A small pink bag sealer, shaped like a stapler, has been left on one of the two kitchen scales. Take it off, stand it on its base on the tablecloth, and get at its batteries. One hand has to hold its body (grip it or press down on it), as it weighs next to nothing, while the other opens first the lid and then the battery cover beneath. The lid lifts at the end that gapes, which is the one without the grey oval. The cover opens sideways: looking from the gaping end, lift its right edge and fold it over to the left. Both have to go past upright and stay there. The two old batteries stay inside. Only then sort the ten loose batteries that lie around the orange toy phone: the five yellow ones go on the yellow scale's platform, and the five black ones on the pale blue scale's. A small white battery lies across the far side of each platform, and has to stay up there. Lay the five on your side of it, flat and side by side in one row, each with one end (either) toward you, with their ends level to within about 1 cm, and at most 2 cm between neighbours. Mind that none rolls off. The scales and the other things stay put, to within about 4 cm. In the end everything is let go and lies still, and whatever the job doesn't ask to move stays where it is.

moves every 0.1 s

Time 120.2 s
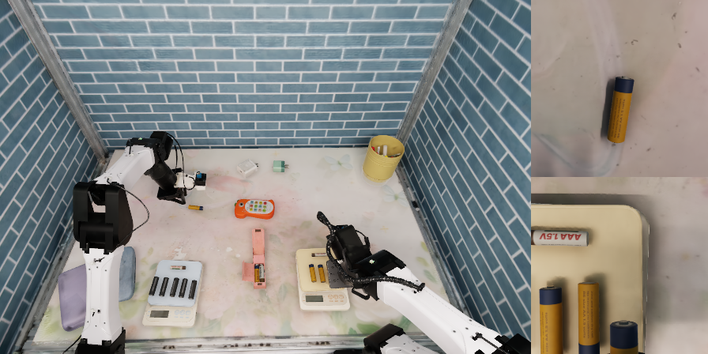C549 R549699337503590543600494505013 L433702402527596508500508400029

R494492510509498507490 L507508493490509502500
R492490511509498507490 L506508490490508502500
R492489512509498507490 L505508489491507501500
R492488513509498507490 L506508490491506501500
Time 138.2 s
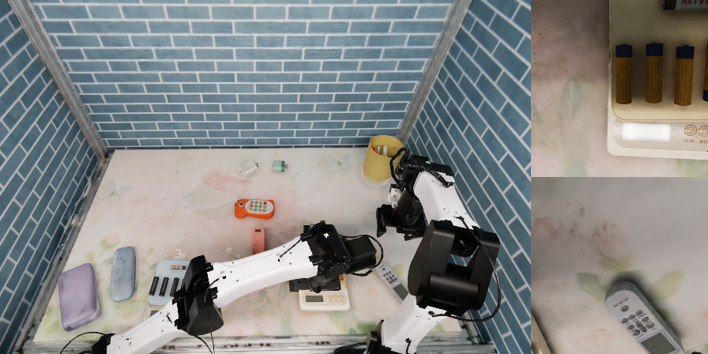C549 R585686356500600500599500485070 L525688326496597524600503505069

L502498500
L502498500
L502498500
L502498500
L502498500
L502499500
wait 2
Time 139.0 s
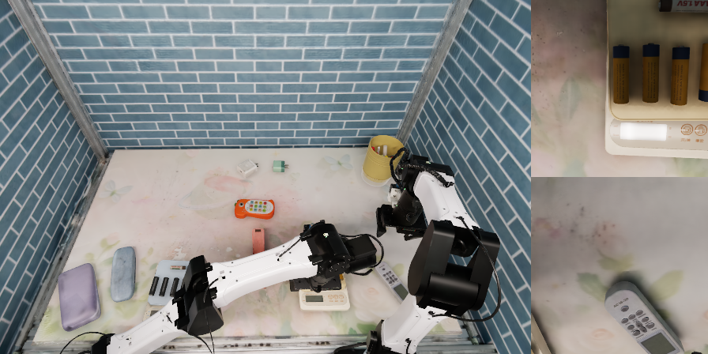C549 R585686356500600500599500485070 L525688326497597524600502505069

hold
hold
hold
hold
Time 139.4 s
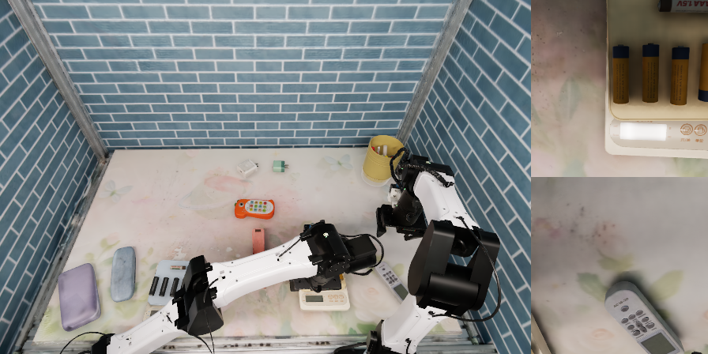C549 R585686356500600500599500485070 L525688326497597524600502505069

done
